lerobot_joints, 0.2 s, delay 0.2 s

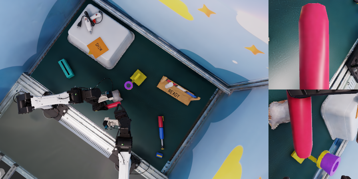R joints 35 62 51 -30 -12 -106, 247 -92 212, 49 59 -65, 35 55 76, 56. L joints -45 83 56 -26 29 -23, 200 -11 155, 4 -71 -70, -54 -60 59, 26. Camera 313 -144 1471, 6 4 -100, 58 -81 0
{"right_j1.pos": 35.0, "right_j2.pos": 61.5, "right_j3.pos": 50.7, "right_j4.pos": -30.3, "right_j5.pos": -12.2, "right_j6.pos": -105.8, "right_grip.pos": 61, "left_j1.pos": -44.7, "left_j2.pos": 82.5, "left_j3.pos": 56.3, "left_j4.pos": -25.9, "left_j5.pos": 29.1, "left_j6.pos": -23.3, "left_grip.pos": 28}

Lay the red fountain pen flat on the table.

{"right_j1.pos": 14.1, "right_j2.pos": 59.8, "right_j3.pos": 55.0, "right_j4.pos": -54.6, "right_j5.pos": -12.2, "right_j6.pos": -89.8, "right_grip.pos": 61, "left_j1.pos": -57.5, "left_j2.pos": 93.8, "left_j3.pos": 57.7, "left_j4.pos": -28.7, "left_j5.pos": 12.5, "left_j6.pos": 7.8, "left_grip.pos": 0}
